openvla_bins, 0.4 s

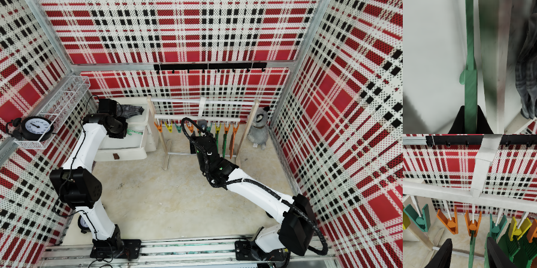R -7 -4 742, -15 -62 77, 99 -11 11, 41. L -391 -21 882, -5 11 99, 9 -99 12, 8. Camera 885, 0 -67 -75

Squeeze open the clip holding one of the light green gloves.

128 128 128 128 128 128 120 128 128 128 128 128 128 0
